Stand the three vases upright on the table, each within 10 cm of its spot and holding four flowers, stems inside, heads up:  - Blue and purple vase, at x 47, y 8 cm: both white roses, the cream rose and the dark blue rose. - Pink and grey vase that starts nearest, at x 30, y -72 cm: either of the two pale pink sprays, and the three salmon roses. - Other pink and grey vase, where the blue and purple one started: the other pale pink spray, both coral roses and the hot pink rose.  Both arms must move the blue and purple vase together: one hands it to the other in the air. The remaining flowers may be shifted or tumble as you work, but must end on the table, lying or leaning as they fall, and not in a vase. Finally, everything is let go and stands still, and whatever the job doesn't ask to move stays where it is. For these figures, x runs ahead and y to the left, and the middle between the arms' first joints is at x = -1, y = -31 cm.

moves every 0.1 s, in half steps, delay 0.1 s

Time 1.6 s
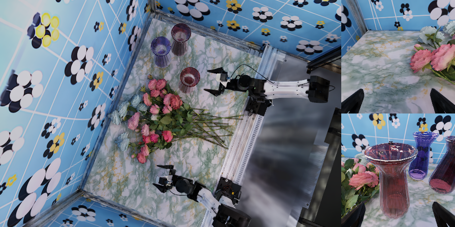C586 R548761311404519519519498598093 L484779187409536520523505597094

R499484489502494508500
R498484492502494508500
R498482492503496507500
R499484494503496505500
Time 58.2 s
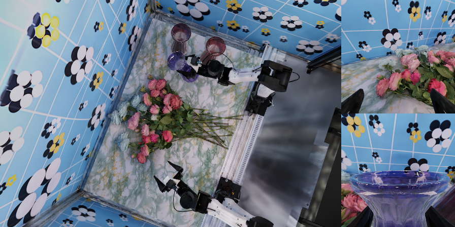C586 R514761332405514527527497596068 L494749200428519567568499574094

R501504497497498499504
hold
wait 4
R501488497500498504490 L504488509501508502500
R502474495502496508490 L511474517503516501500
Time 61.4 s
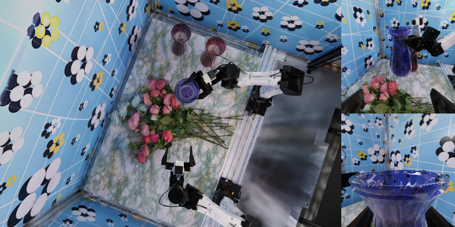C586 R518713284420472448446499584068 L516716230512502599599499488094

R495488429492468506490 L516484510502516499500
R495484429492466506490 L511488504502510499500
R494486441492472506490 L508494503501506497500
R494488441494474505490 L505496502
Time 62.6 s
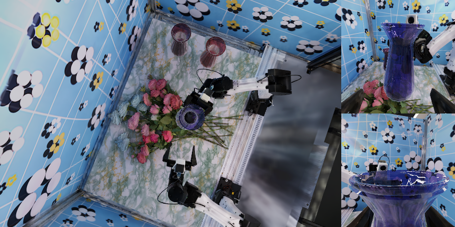C586 R522707257450464421416495554068 L518714232520500598598499480094

R476510487493496495490
R476510487492498493490
R473512491492500493490
R472514498491502491490
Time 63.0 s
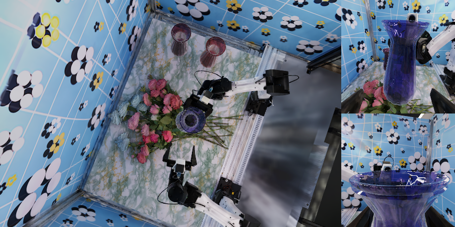C586 R522706254455464418414494550068 L518714232520500598598499480094

R470514503491506491490
R470516506491508491490
R470516506493508490490
R470516506493508490490
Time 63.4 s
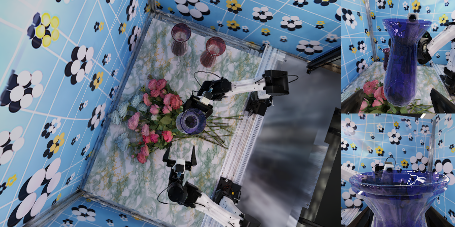C586 R522705253457463418413494549068 L518714232520500598598499480094

R470514508493508490490
R476508510492508493490
R484502508494506496490
R492496506496504497490
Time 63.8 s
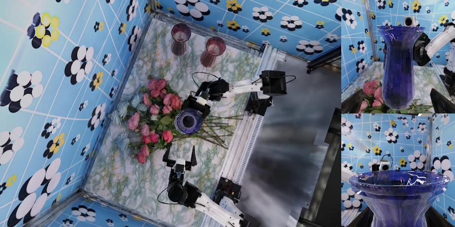C586 R519708254454463419414498550068 L518714232520500598598499480094

R497496504
hold
hold
hold
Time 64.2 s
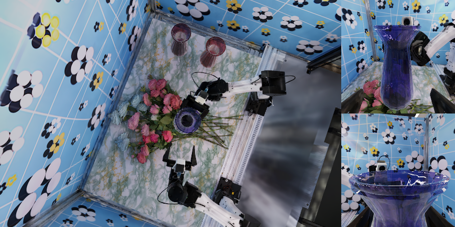C586 R518708254452463421414500552068 L518714232520500598598499480094

hold
R504498498
R504498498
R504498498
R504498498
R504498498
R504498498 L497500512500508500500
R504498498 L494500525500516500500
R504498498 L492500544500524500500
R504498498 L493508554497532499500
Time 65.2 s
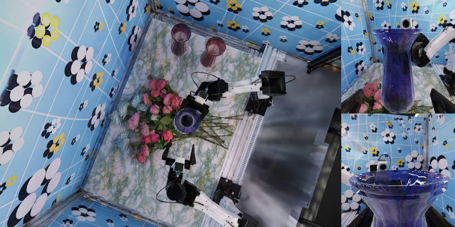C586 R518708254452463421414500552068 L517713234523500597597500477094

R504498498 L502508559497528499500
R504498500 L510508557499524498500
R504498500 L519510553498514496500
R504498498 L519510549498508496500
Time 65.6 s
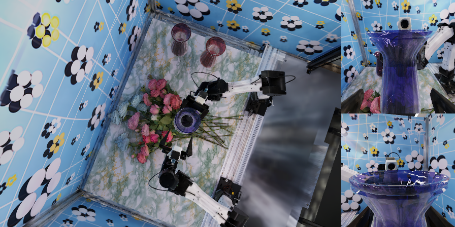C586 R518708254452463421414500552068 L517713244536500593593501464094

L512508534
L503508530
L497510526496496495500
L496512529496496495500
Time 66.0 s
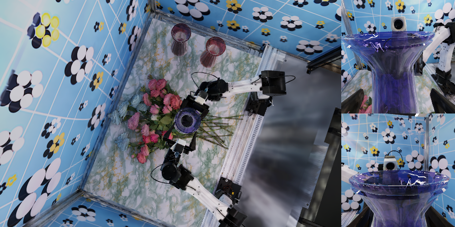C586 R518708254452463420414500551068 L521713249541500591591502459094

L497514526496496495500
L496516524496496495500
L495518522496496495500
L494516521496496495500
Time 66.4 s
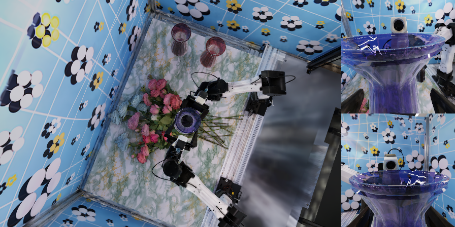C586 R518708254452463420414500551068 L523712253541500591591502459094

L494516521496496495500
L492516515496496495500
L490516512496496495500
L488516508496496495500
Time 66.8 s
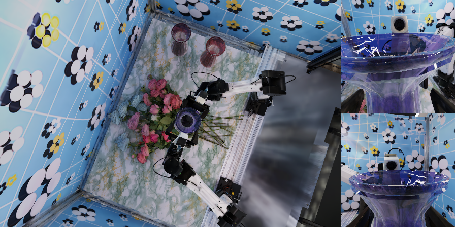C586 R518708254452463420414500551068 L523712255541500591591502459094

L490514507496496495500
L490514507496496495500
L491514504496496495500
L493514503496498495500
